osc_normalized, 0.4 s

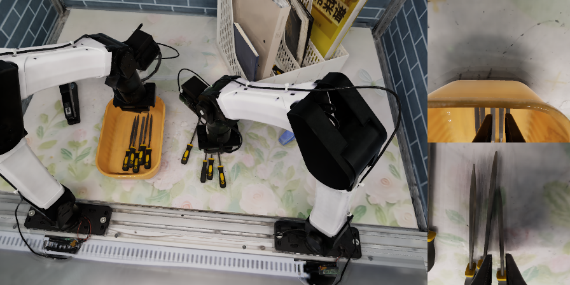R 208 -49 25, -3 1 -100, 19 -98 -1, 16. L 303 169 55, 12 1 -99, 9 -100 0, 17. Camera -96 -63 710, 43 3 -90, 9 -100 0

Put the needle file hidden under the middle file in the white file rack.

[0.002, 0.001, 0.001, -0.003, -0.002, 0.000, 0.63, 0.000, 0.000, 0.000, 0.000, 0.000, 0.000, 0.64]
